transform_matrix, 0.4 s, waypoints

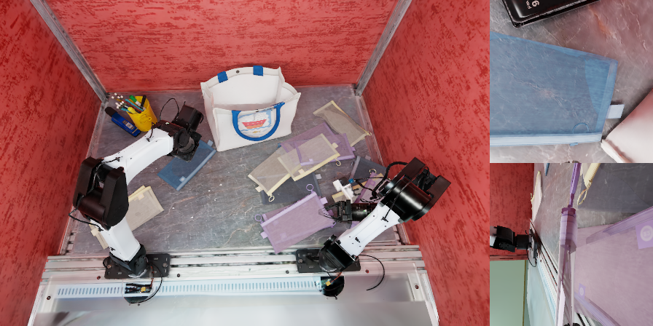R 143 -299 79, 12 94 -32, 14 -34 -93, 2. L 389 148 105, 38 3 -92, 83 -46 33, 2. Camera -115 -40 934, 47 -1 -88, -3 -100 -1
right matrix: 0.983 0.139 0.120 0.143 -0.067 -0.337 0.939 -0.299 0.171 -0.931 -0.322 0.079; gripper: 0.002
left matrix: 0.414 0.825 0.384 0.389 0.888 -0.460 0.030 0.148 0.201 0.328 -0.923 0.105; gripper: 0.002

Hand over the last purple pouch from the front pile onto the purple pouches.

right matrix: 0.978 0.154 0.138 0.143 -0.064 -0.408 0.911 -0.303 0.196 -0.900 -0.389 0.071; gripper: 0.039
left matrix: 0.414 0.825 0.385 0.389 0.888 -0.459 0.030 0.147 0.201 0.330 -0.922 0.105; gripper: 0.001
